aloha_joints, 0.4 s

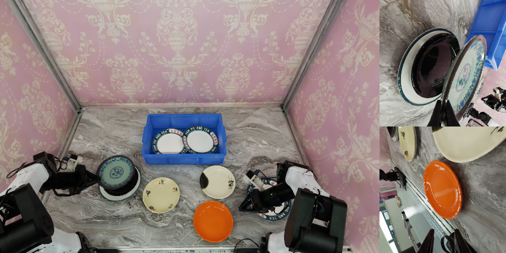R joints -19 82 42 -76 -41 -40, 148 -239 91, -12 73 -67, 14 -66 -74, 26. L joints 30 86 50 -54 46 0, 263 315 97, 36 -63 -69, 34 -60 73, 6. Camera -118 -49 887, 63 0 -78, 0 -100 -1
[0.531, 1.499, 0.871, -0.945, 0.811, 0.004, 0.07, -0.335, 1.436, 0.735, -1.332, -0.710, -0.701, 0.28]

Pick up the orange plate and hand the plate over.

[0.531, 1.499, 0.872, -0.945, 0.812, 0.004, 0.00, -0.332, 1.436, 0.736, -1.358, -0.723, -0.692, 0.28]
